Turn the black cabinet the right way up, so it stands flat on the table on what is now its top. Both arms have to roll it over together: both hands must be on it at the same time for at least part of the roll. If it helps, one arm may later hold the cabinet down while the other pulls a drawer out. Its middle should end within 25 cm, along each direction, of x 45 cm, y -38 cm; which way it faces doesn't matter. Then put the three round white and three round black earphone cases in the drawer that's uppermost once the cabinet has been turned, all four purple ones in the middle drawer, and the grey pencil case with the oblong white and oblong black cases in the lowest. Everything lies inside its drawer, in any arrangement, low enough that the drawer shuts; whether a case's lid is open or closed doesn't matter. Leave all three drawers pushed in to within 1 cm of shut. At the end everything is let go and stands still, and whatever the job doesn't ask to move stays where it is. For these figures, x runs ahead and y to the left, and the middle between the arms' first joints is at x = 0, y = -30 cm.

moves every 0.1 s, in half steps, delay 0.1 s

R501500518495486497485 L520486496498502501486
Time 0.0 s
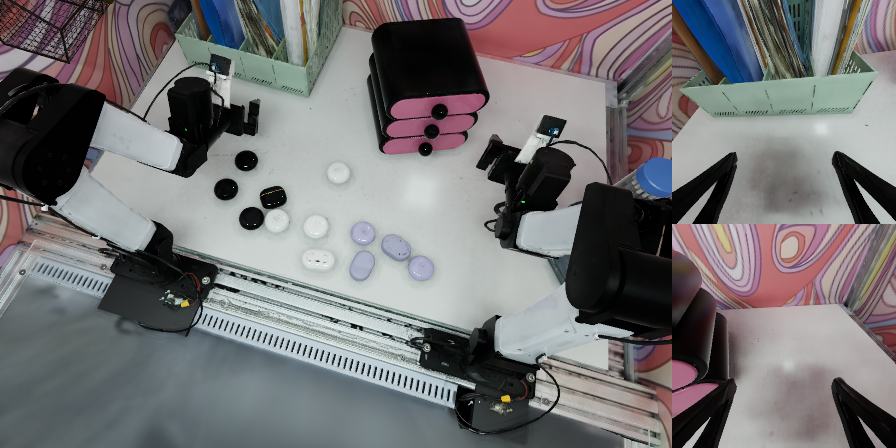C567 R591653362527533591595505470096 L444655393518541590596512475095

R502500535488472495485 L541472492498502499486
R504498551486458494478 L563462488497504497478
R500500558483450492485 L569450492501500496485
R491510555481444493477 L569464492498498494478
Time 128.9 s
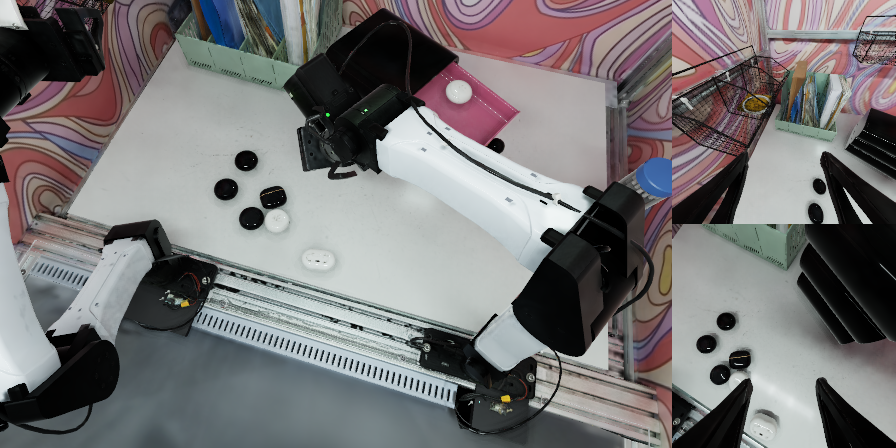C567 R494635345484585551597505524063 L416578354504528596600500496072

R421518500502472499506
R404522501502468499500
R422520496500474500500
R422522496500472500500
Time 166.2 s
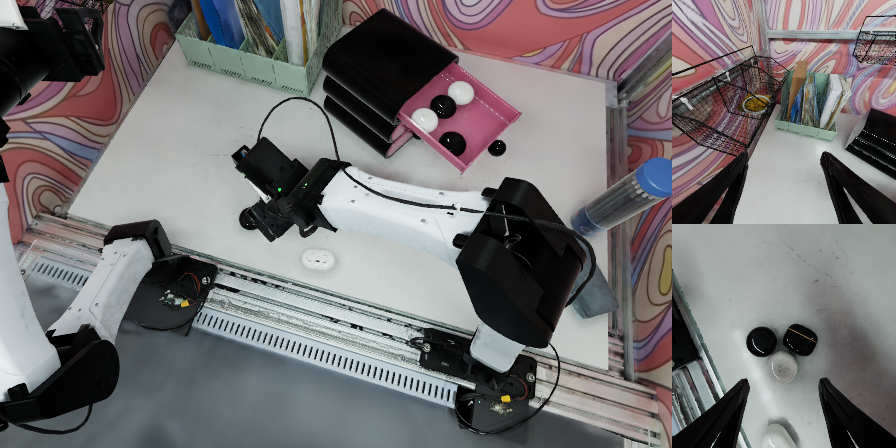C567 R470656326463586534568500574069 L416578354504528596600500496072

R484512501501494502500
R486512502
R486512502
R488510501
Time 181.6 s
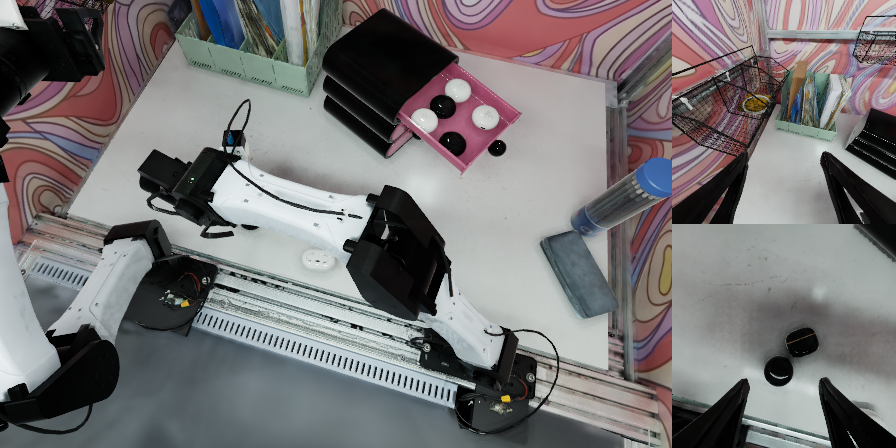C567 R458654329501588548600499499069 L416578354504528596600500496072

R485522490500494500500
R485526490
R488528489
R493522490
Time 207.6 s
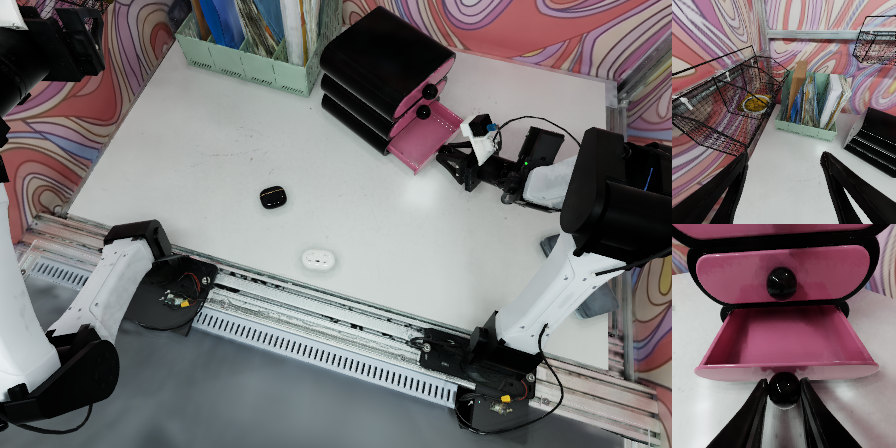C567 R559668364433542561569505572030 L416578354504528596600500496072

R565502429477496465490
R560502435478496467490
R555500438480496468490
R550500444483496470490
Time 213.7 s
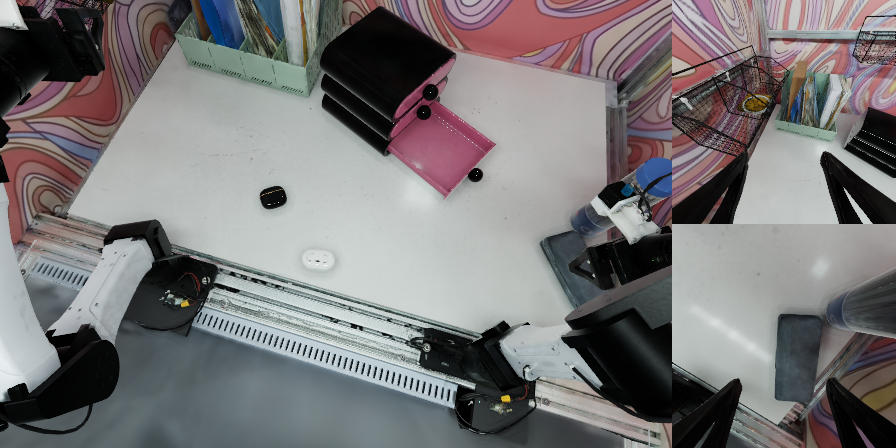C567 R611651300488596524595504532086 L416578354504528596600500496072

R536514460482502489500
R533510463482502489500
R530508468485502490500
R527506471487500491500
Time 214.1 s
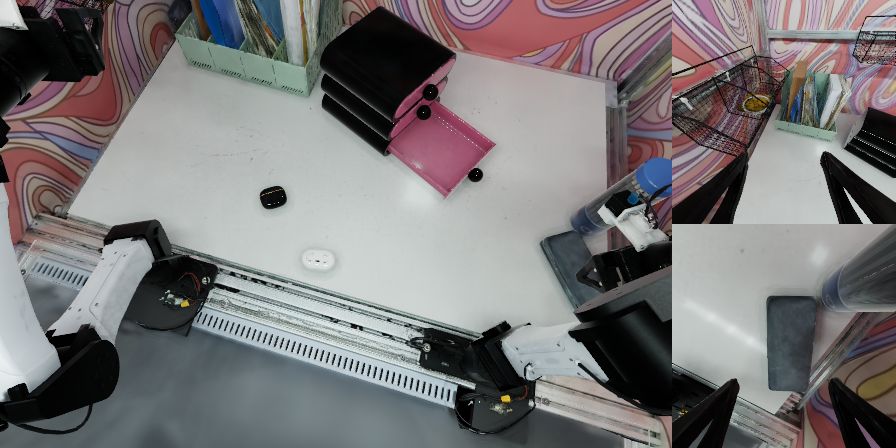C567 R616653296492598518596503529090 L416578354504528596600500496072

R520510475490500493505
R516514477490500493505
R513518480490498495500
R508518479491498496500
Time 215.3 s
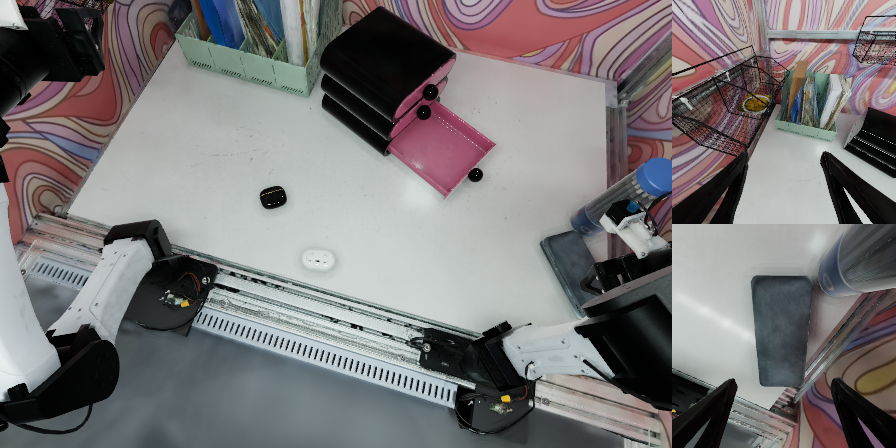C567 R619656293496599513596501528094 L416578354504528596600500496072

R497498497
R498496499
R498496501
R499496502
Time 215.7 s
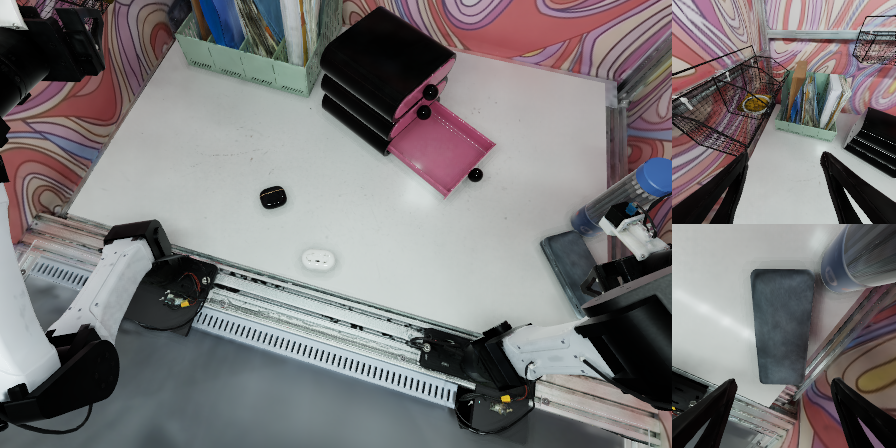C567 R619656292496599512596501528094 L416578354504528596600500496072

hold
hold
hold
R499518498496502499500
R500536494489502499500
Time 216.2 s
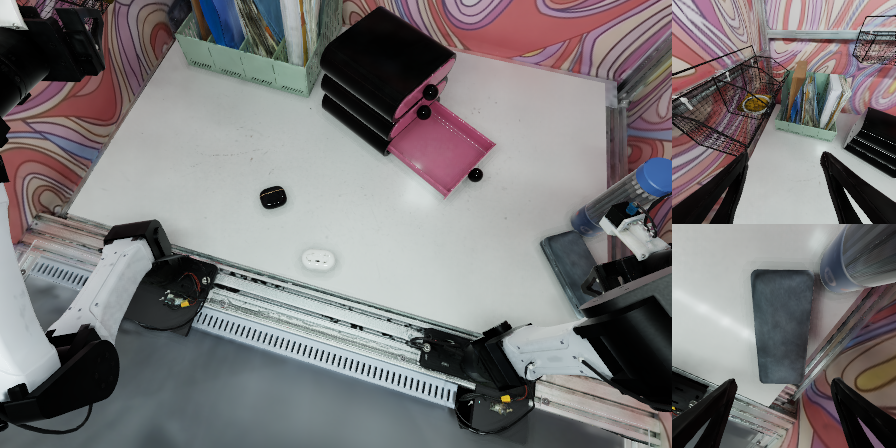C567 R619656292496599512596500528094 L416578354504528596600500496072

R503552489484502496500
R510558491481502493500
R513568496486504494500
R515574500492504494500
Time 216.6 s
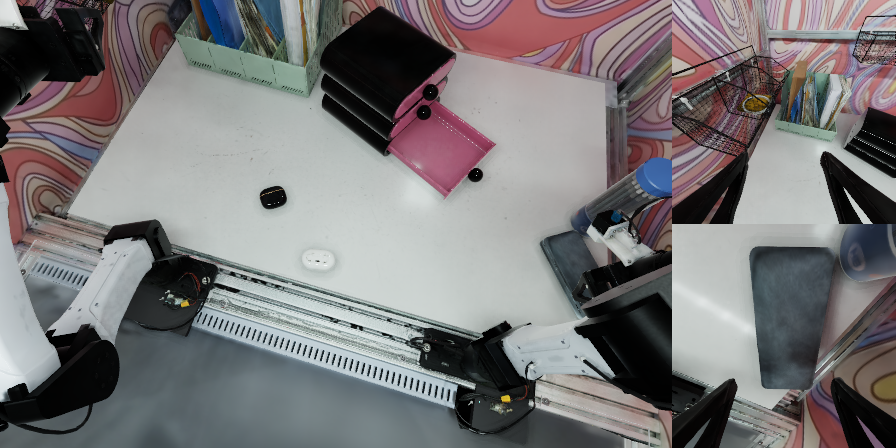C567 R618662290497600505596502529094 L416578354504528596600500496072

R515564502496504495500
R518552505498504494500
R519536509500504494500
R515530508
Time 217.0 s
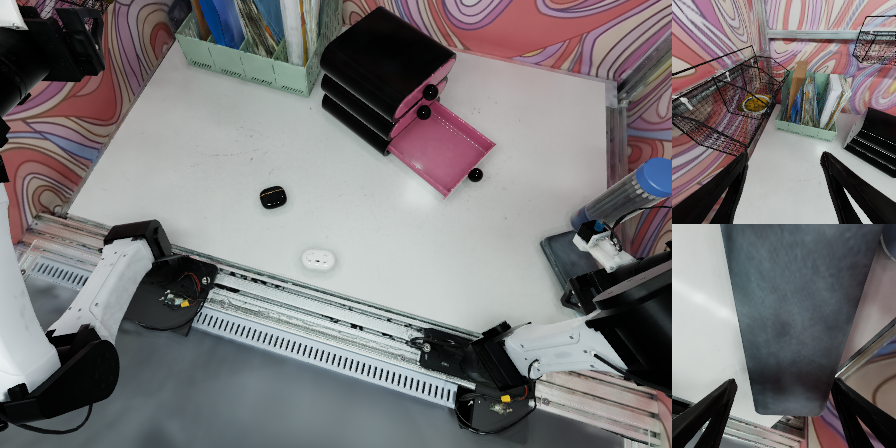C567 R618671289498600502596502528094 L416578354504528596600500496072

R510522505499502498469
R507520504500502500469
R506516505498502501483
R505514503498502501488
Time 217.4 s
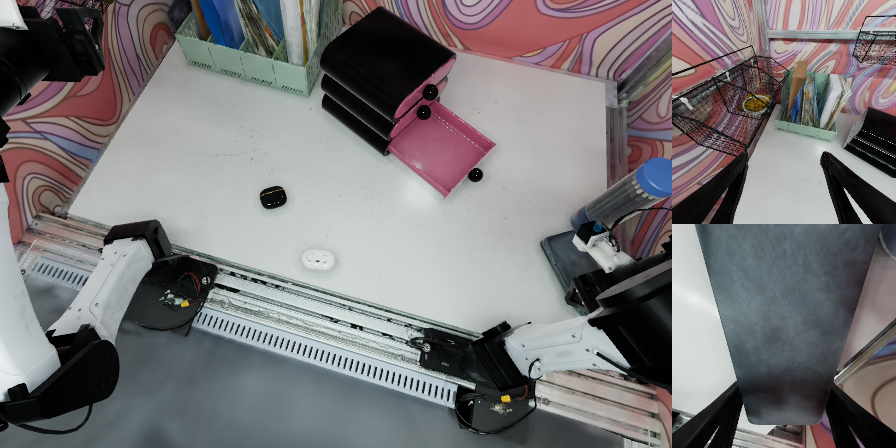C567 R619672290499600503596500528075 L416578354504528596600500496072

R486488508498506501486
R467462514498510501486
R445464524498516501490
R435470527500518500490
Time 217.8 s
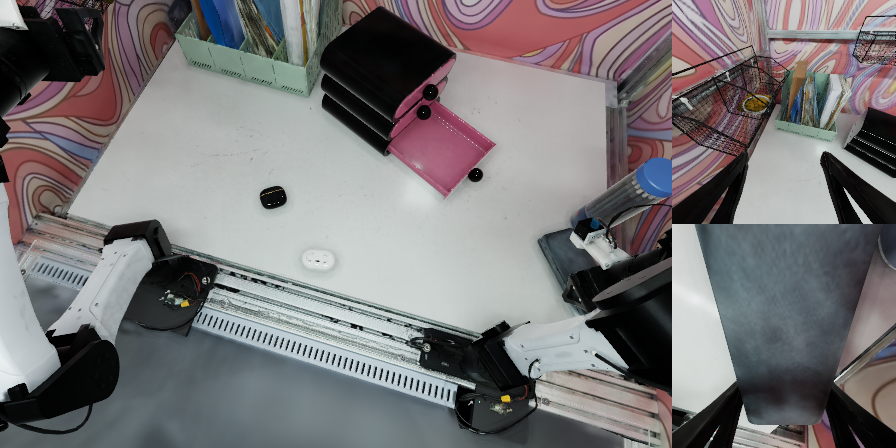C567 R617670291499600502596500527075 L416578354504528596600500496072

R438486522501520502490
R446498514497520505490
R462506511499518502490
R474510512500516500490
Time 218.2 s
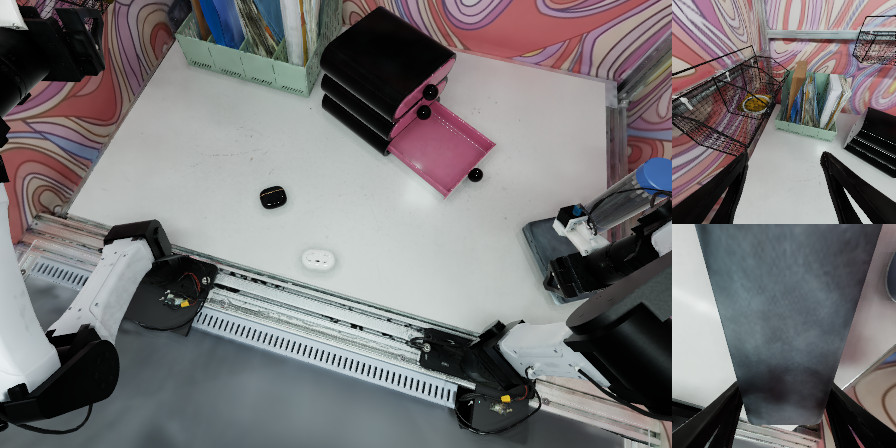C567 R607668295499600502597501523075 L416578354504528596600500496072

R482512509501512498490
R491510511503510497490
R498508513505508494490
R502502514505506494490
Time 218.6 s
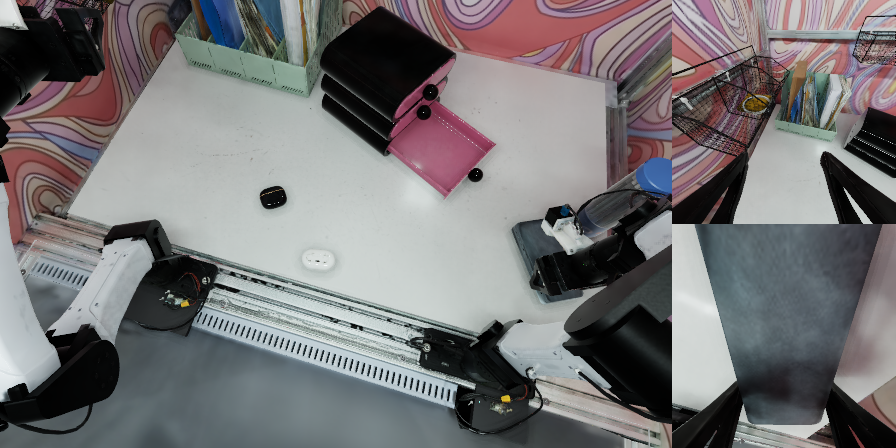C567 R603671296497600500598503518075 L416578354504528596600500496072

R503506512505506494490
R505510509503504497490
R504512507
R502508506
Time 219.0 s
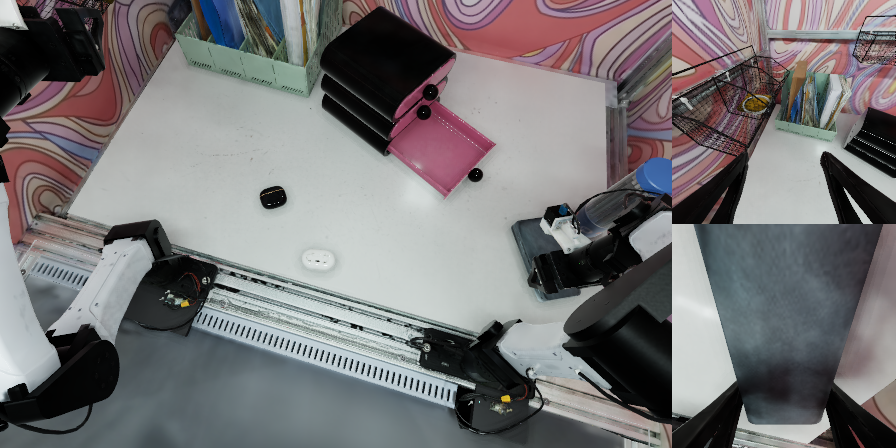C567 R603672297498600502599501517075 L416578354504528596600500496072

R501508504
R501508504
R501508504
R501508502
R501508502
R501508502
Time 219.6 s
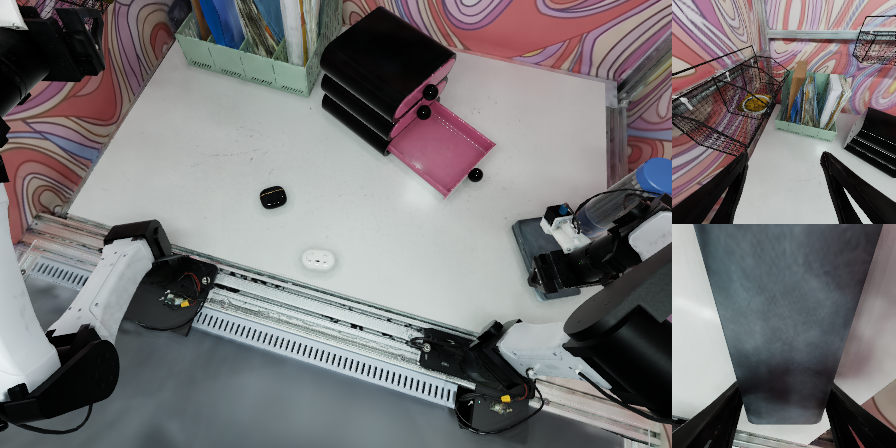C567 R603672297499600502599501516075 L416578354504528596600500496072

R498506501
R498506501
R498506499
R498506499
R498506499
R498506499
R498506499500500500514
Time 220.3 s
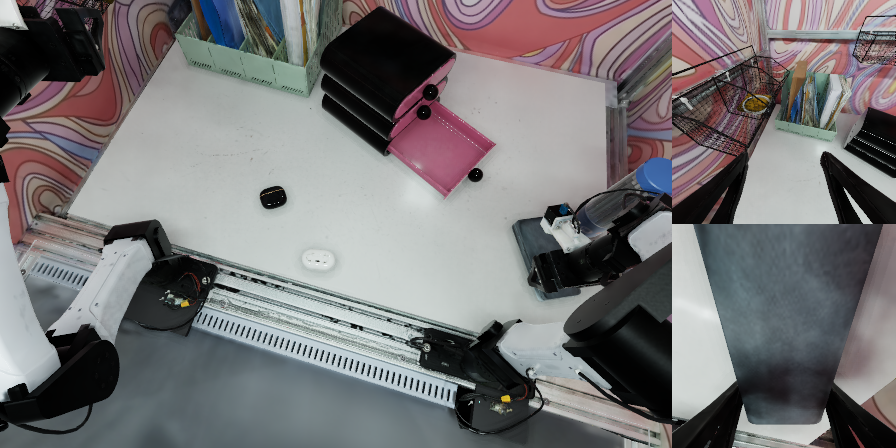C567 R603672297499600502599501516075 L416578354504528596600500496072

R498506499500500500513
R498506499500500500511
hold
R503496503
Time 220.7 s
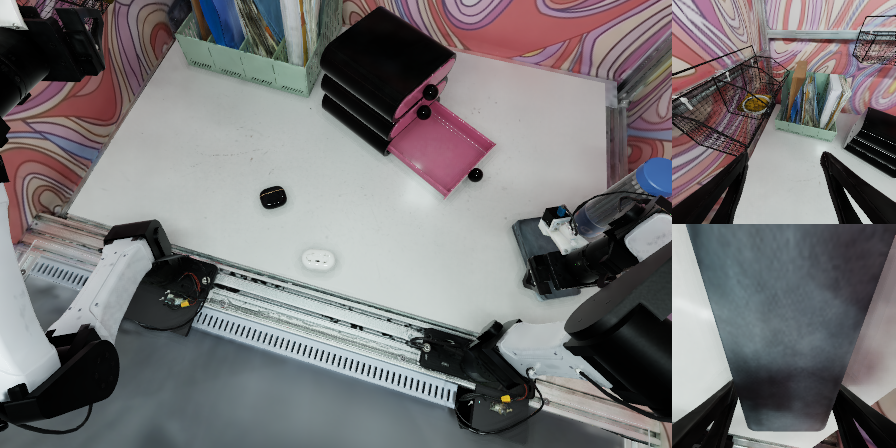C567 R603674297499600503599500516087 L416578354504528596600500496072

R501496502
R501496504515500502500
R501496504531500506500
R500494506544500508500
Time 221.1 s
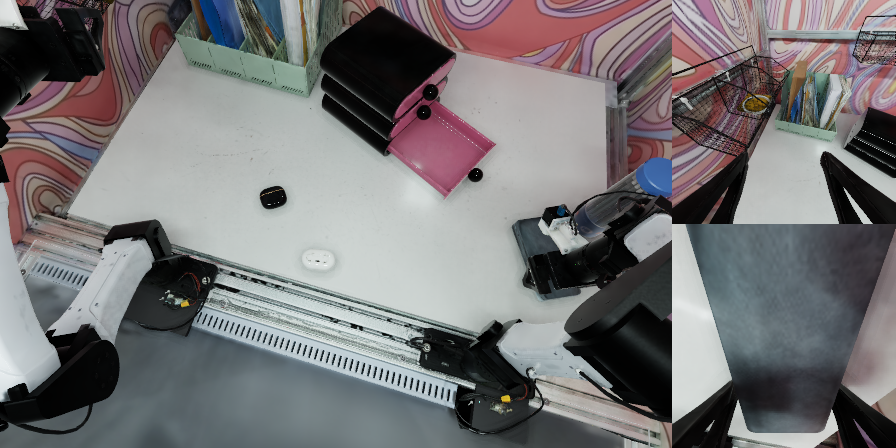C567 R603674297499600505599501515087 L416578354504528596600500496072

R499492511552496508500
R497492518556492507500
R495492520558490506500
R496492522560490505500
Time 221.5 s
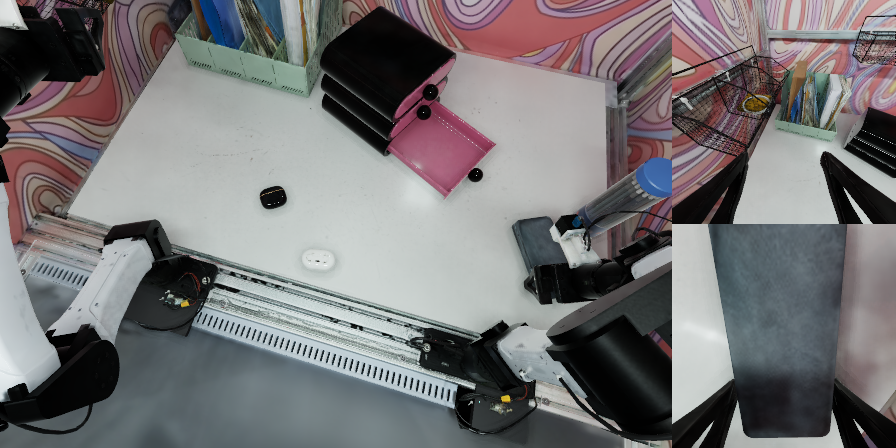C567 R603674296495596526599502511087 L416578354504528596600500496072

R494492523560490505500
R492492523562488505500
R490492522562488507500
R489494520547488505500
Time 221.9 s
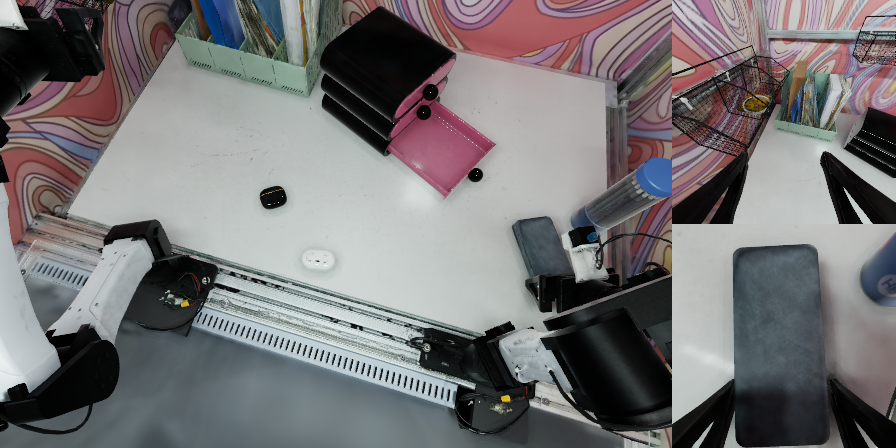C567 R604673297493586551599502511087 L416578354504528596600500496072

R486496517530490502500
R485498513515490500474
R488498508509494502474
R489498505507496502485
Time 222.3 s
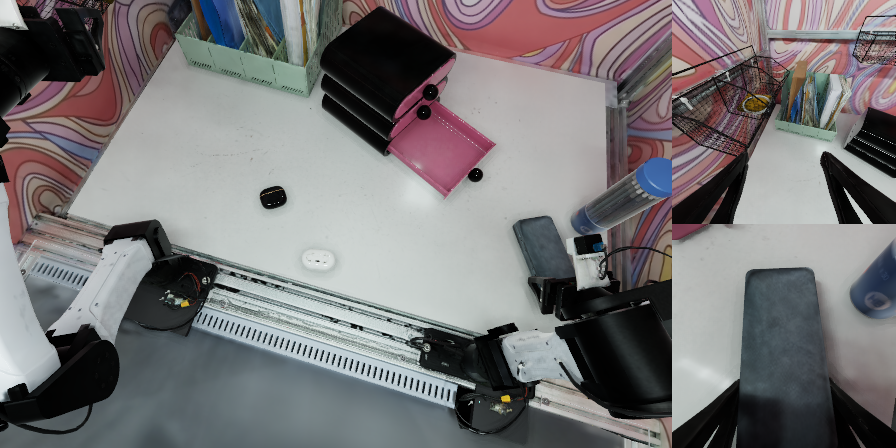C567 R604673298491578562599501514075 L416578354504528596600500496072

R489498505507496502486
R489498505507496502486
R491498505507496502490
R488454510504494501490
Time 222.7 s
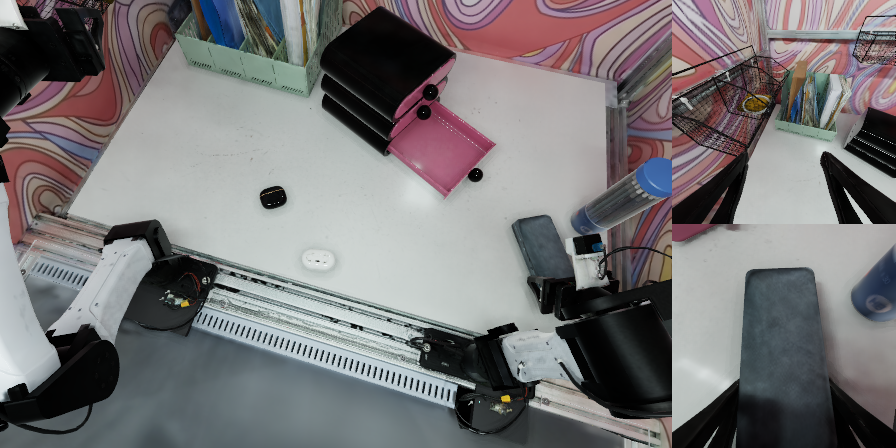C567 R603673299490577563599500515075 L416578354504528596600500496072

R488410516500492500490
R482376539497482497490
R480362560494476493490
R463380573489472499490
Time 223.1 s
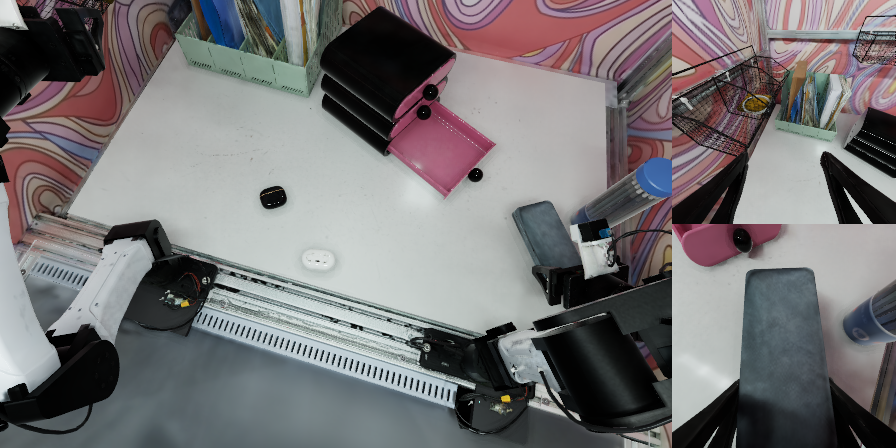C567 R602661304487576563597497525075 L416578354504528596600500496072

R453400574482476503490
R458426569482482503490
R467448566482488501490
R475466564483492499490
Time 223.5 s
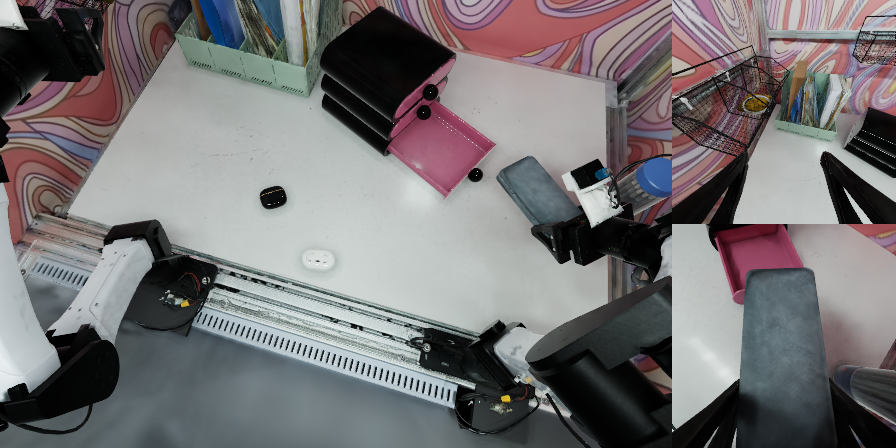C567 R593645318475579557589496545075 L416578354504528596600500496072

R490476543487500498490
R494480550492498494490
R493484560491496492490
R486488581493490490490
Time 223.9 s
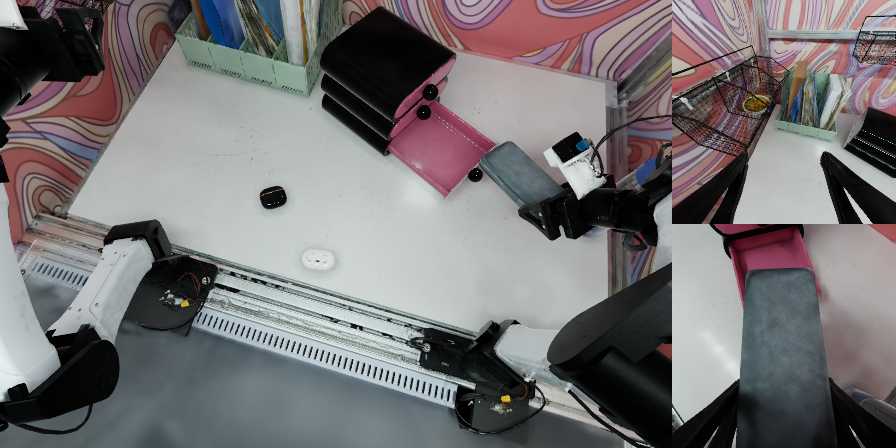C567 R588644326469582549585502552075 L416578354504528596600500496072

R496486564497494490490
R500490563499496488490
R500494571499494488490
R493498590498490486490
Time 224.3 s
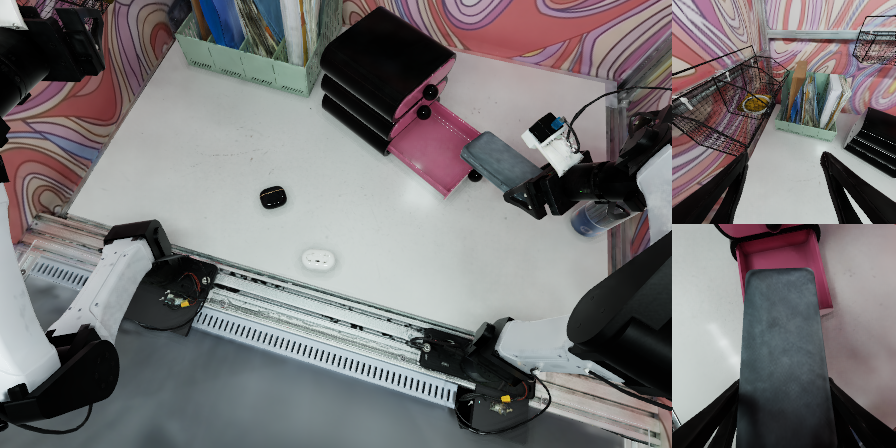C567 R582646336464585540579505561075 L416578354504528596600500496072

R496496572503494489490
R497496570503494489490
R495494576503492489490
R496494580502492487490
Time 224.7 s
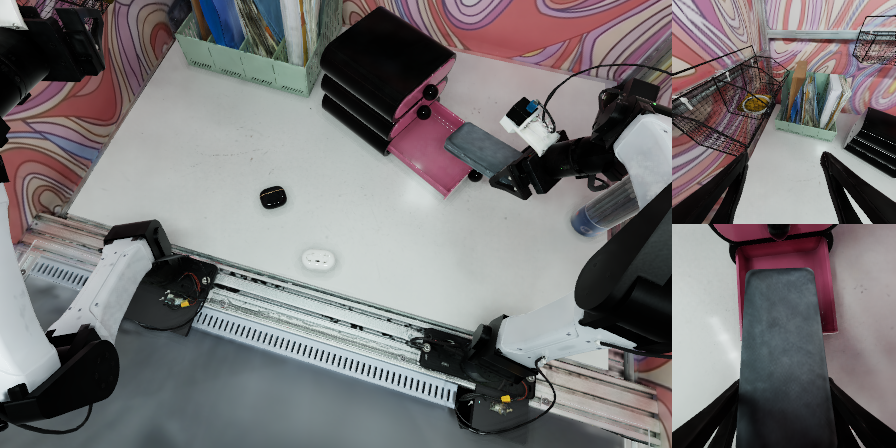C567 R578648346462586535574505568075 L416578354504528596600500496072

R489500582501488489490
R487502579501488489490
R486516573500494487490
R481534558497498484490
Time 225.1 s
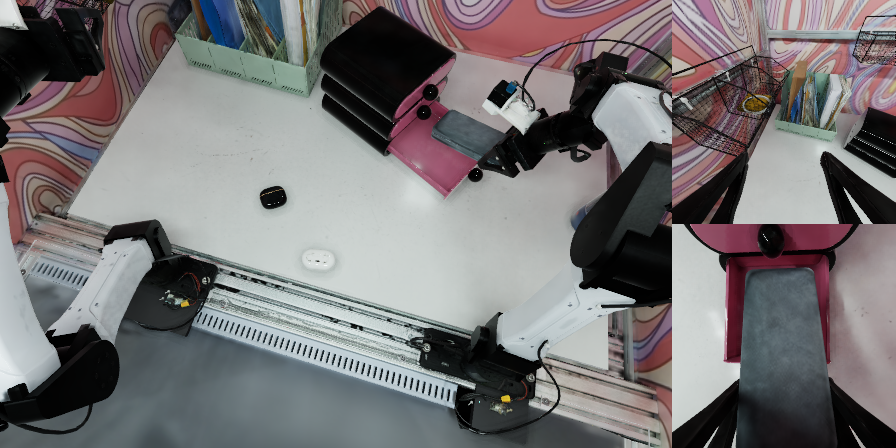C567 R574651356461587530568505574075 L416578354504528596600500496072

R479536548497504484490
R484532551500508485490
R487516556504510486490
R490504557507510490490
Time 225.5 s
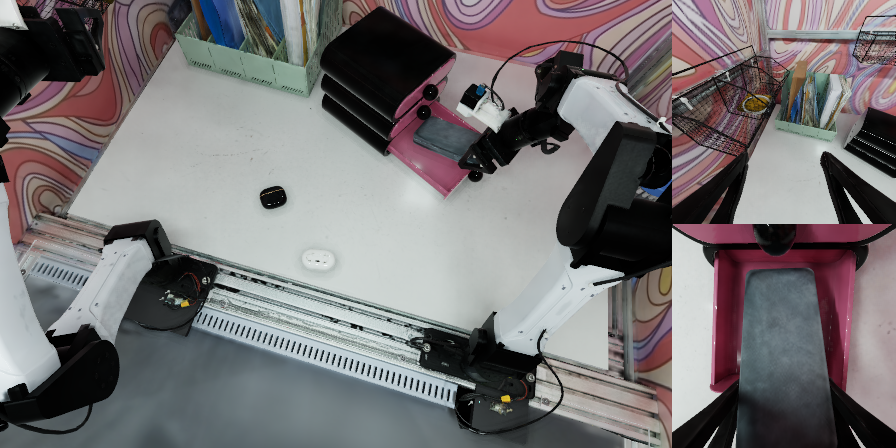C567 R568659360463590523565507576075 L416578354504528596600500496072

R490492559510510493490
R490486559513510494490
R498496551517510501490
R504506541520510505490
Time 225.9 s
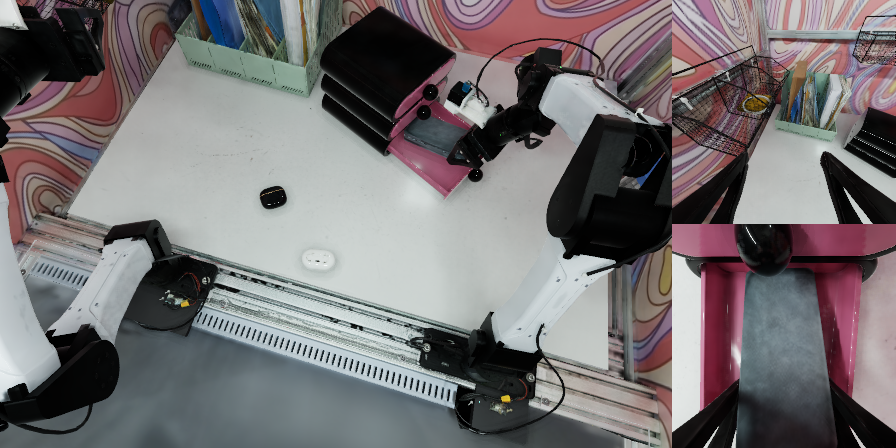C567 R563662365464590524565506576075 L416578354504528596600500496072

R508506533519508507490
R503508526517506510490
R509504522517508508490
R510508520517508510490
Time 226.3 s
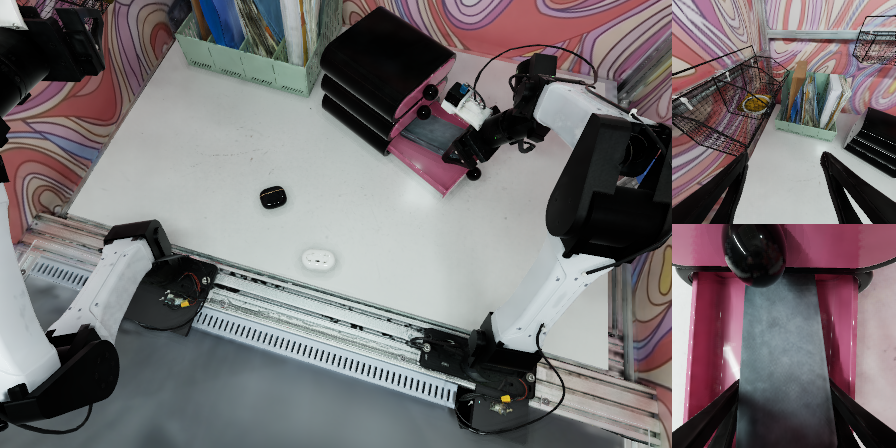C567 R562664367460587530565504576075 L416578354504528596600500496072

R511502518514508506490
R515502516512508505490
R517502514512508505490
R517500514511508503490
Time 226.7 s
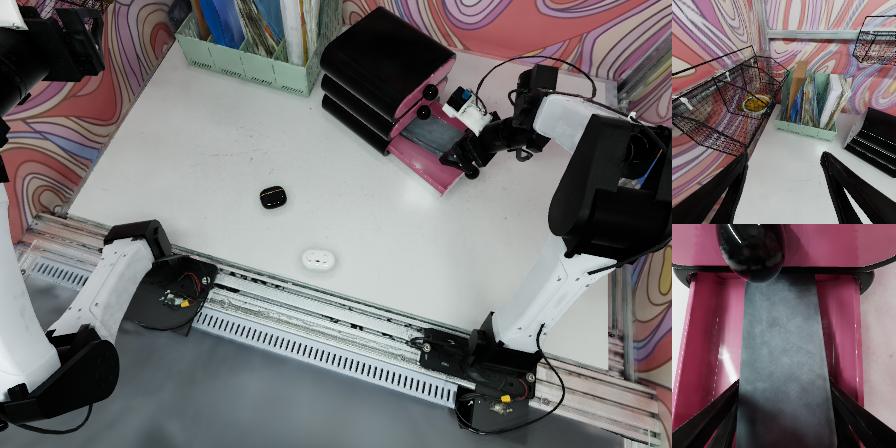C567 R562667368455582534565504576075 L416578354504528596600500496072

R517498514509508502490
R517496514508506500490
R517494514506506498490
R516494512506506498490
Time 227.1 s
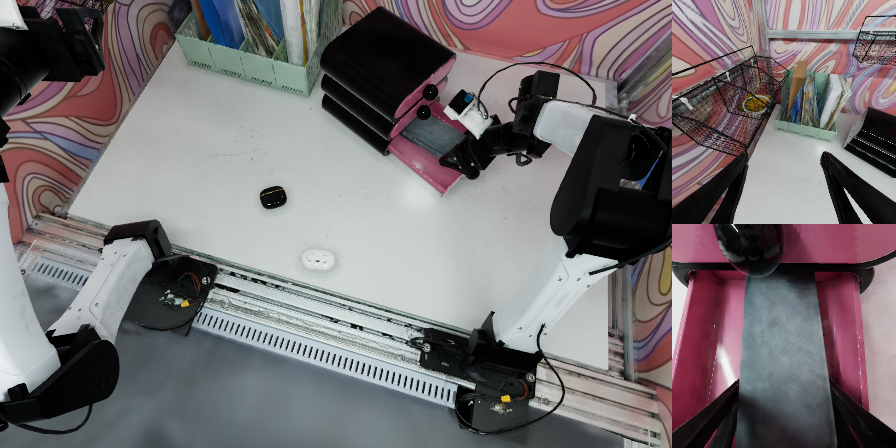C567 R562668368453580536565504576075 L416578354504528596600500496072

R514492513506506498490
R514492513506506498490
R514492513506506498490
R514492513506506498490
R514492513506506498490
R512492513505506496490
R512494511503506497490
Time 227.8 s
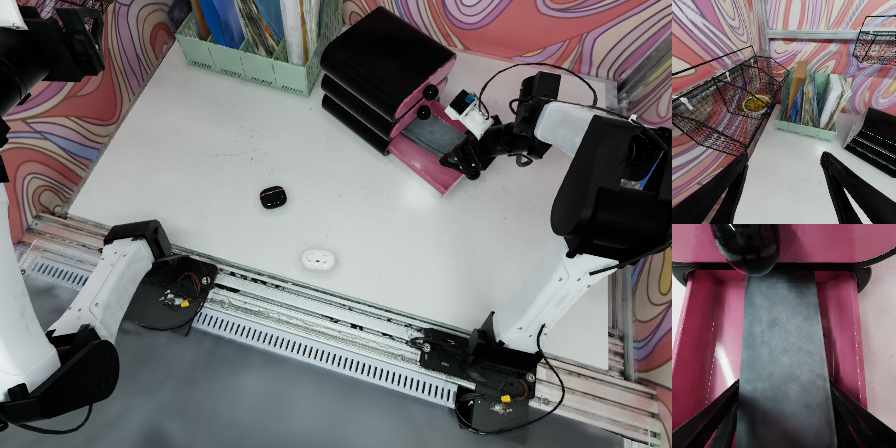C567 R563668368453580538566503575075 L416578354504528596600500496072

R506494507
R496496501
R496496499
R496496499
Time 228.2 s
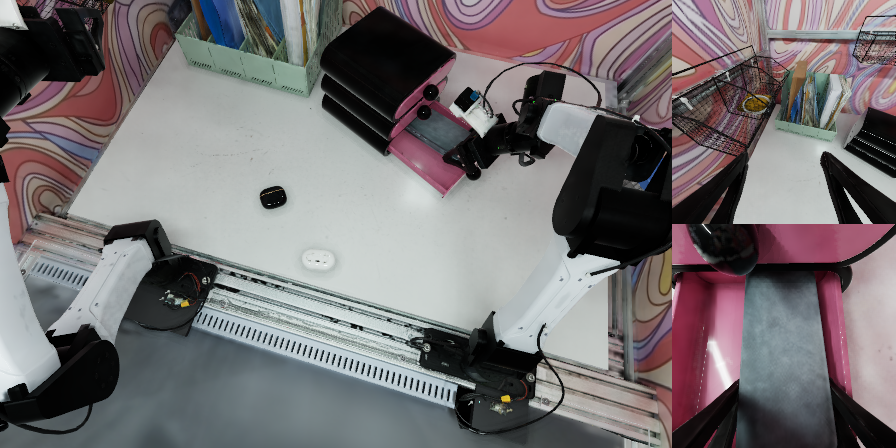C567 R564668369454579540568502573075 L416578354504528596600500496072

R498496499
R498496499
R500496500
R500496500
R500496500
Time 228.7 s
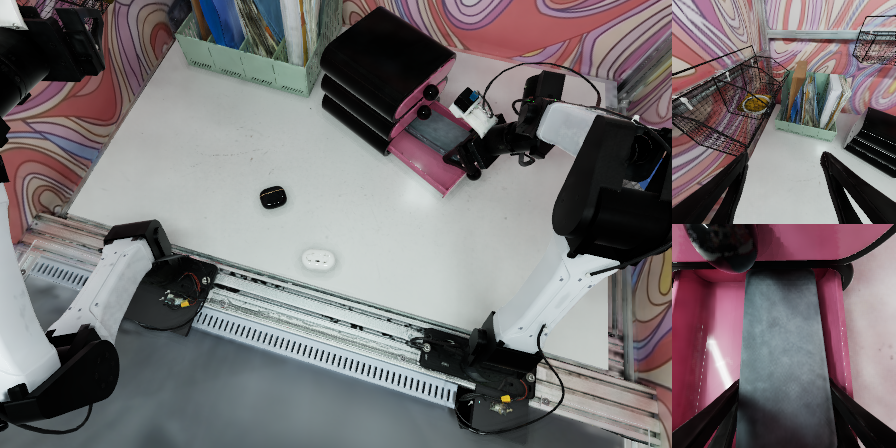C567 R564668369455580540568502573075 L416578354504528596600500496072

R498494501
R498494501
R499494502
R499494502
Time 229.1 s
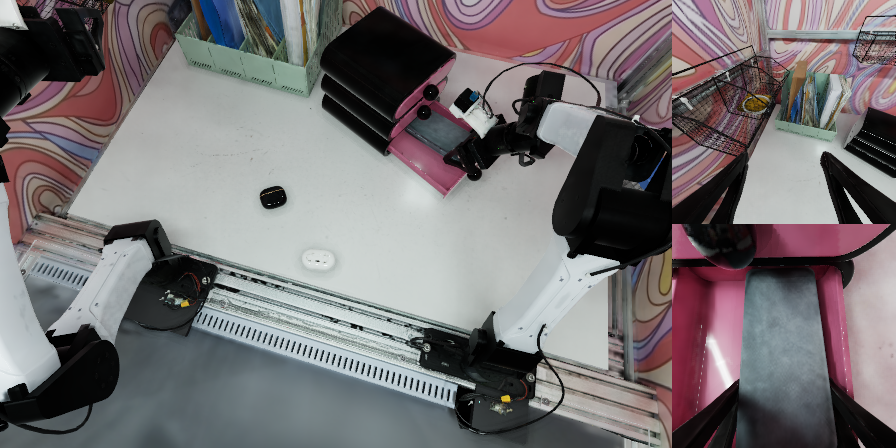C567 R565668369456581539569502573075 L416578354504528596600500496072

R497494503
R497494503
R497496503
R497496503502498501514
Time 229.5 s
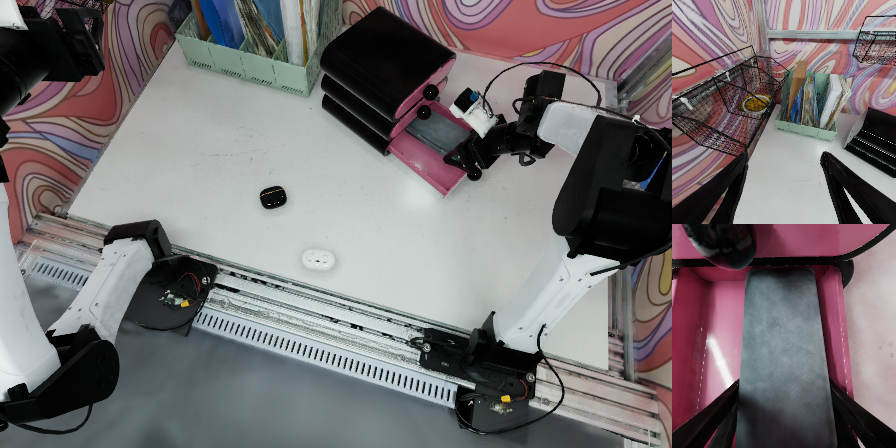C567 R565668369456581539569502573075 L416578354504528596600500496072

R497496503502498501508
R497496503502498501506
hold
hold
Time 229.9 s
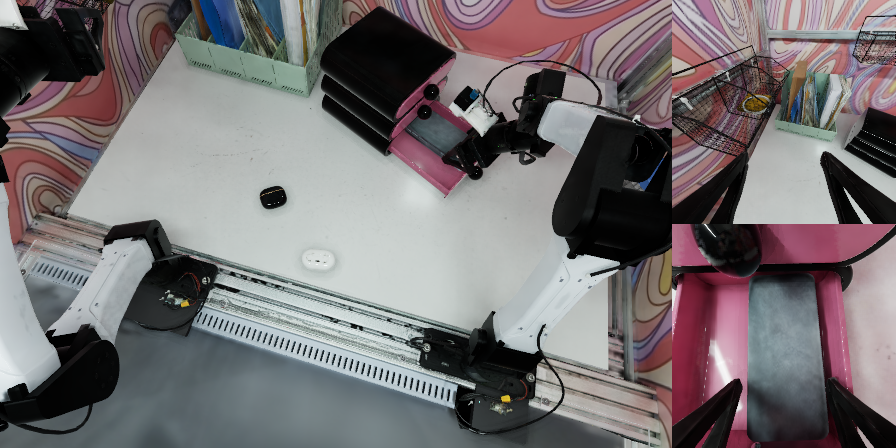C567 R564667369456580540568502573084 L416578354504528596600500496072

hold
hold
R503484495
R505468494
R506442492
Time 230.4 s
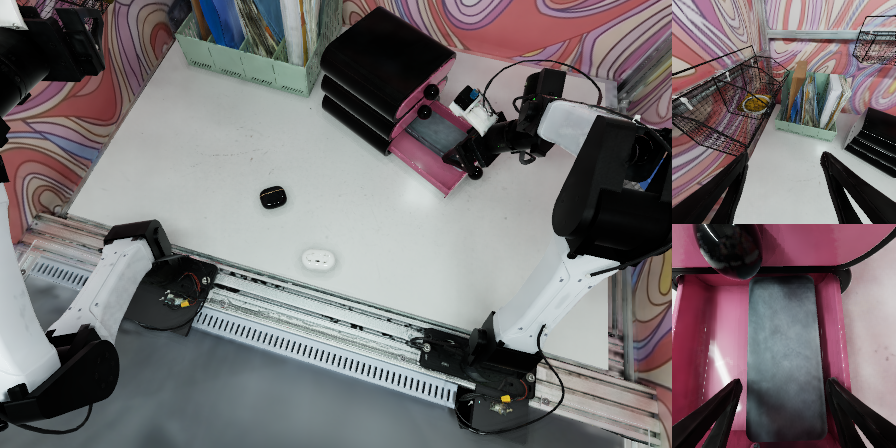C567 R564666369455580540568501573084 L416578354504528596600500496072

R505424490
R490416465496494501500
R474418439494488502500
R450448423490482501500
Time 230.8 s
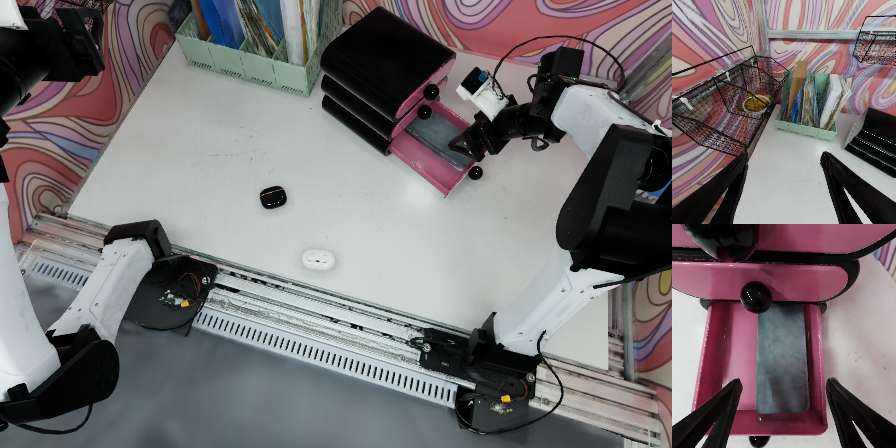C567 R564653369455579542566497575084 L416578354504528596600500496072

R435476419490476501500
R422506417485472500500
R438526431482478501500
R444526435485480500500
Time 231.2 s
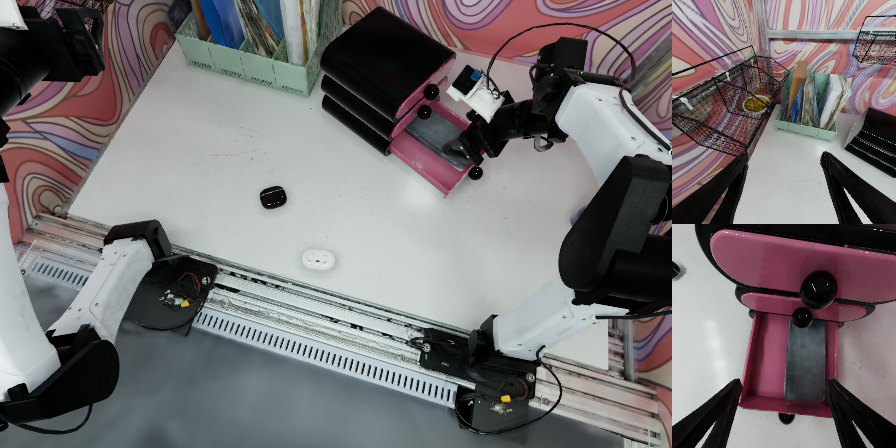C567 R555645360452579538557496582084 L416578354504528596600500496072

R442522436487480500500
R431518426489476499500
R444514443491480498500
R443516448491480496500
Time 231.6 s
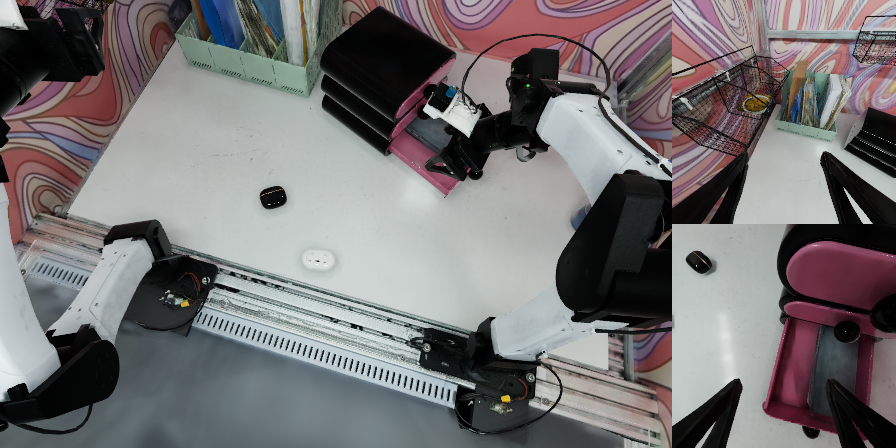C567 R545646352448580530547497588084 L416578354504528596600500496072

R439520449491480496500
R429524442488476495500
R446522451490482495500
R448520459490484495493
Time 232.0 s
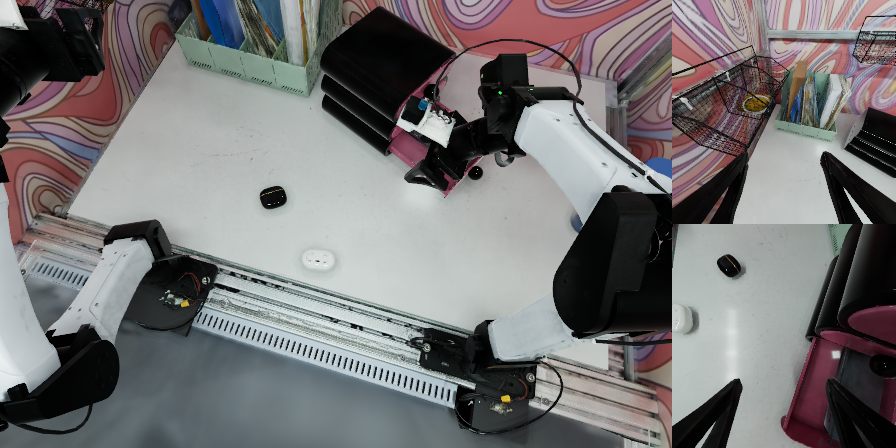C567 R534646346445580523535497594084 L416578354504528596600500496072

R445524460490482493493
R431526458490480493500
R446526464490484493500
R449526475491486492500
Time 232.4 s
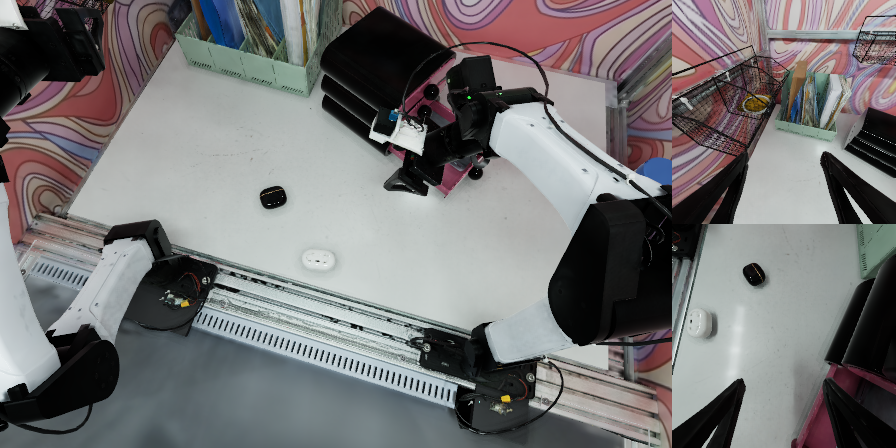C567 R520646340442580514520497598077 L416578354504528596600500496072

R445528483491488490500
R430530487491484490500
R444528493491488490500
R446530501491488490494
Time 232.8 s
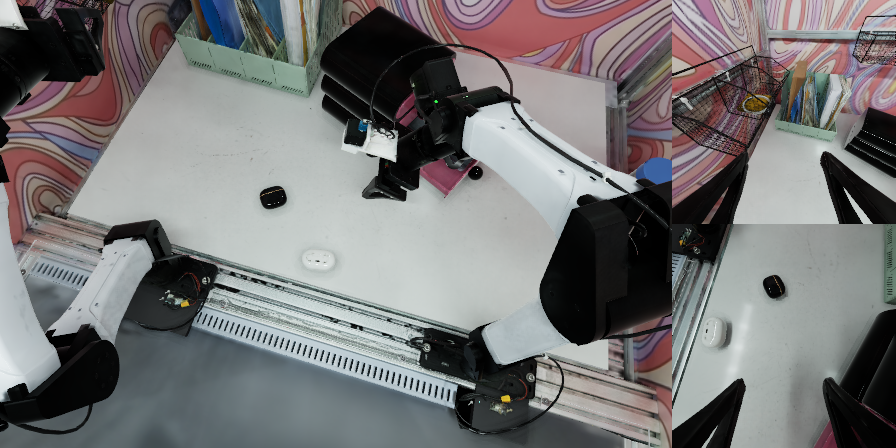C567 R511646338442581509510496599077 L416578354504528596600500496072

R442532502491488490494
R428532502490484488500
R444536495490488488500
R446536495488488487500
